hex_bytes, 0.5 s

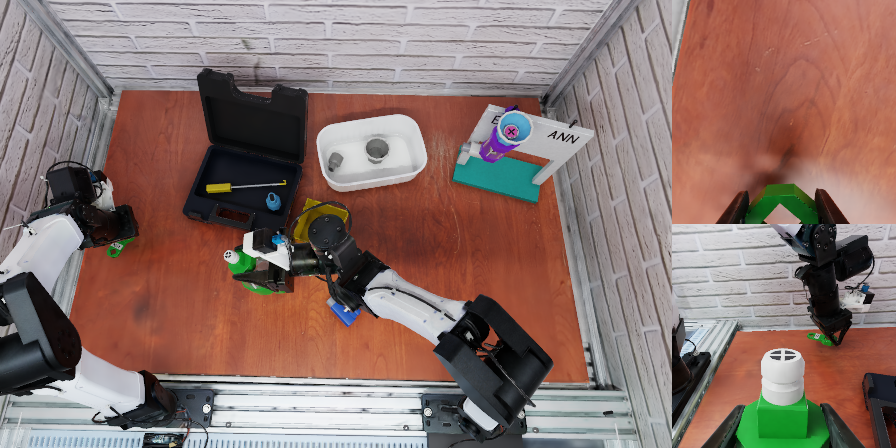R -162 714 185, -99 16 -2, -1 5 100, 44. L -466 871 305, -10 96 28, 95 1 30, 41. Camera 911, 1 94 34, 100 -1 0

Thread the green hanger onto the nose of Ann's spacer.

800800800800800800FFF6F3B6337B5B5822B10FFF
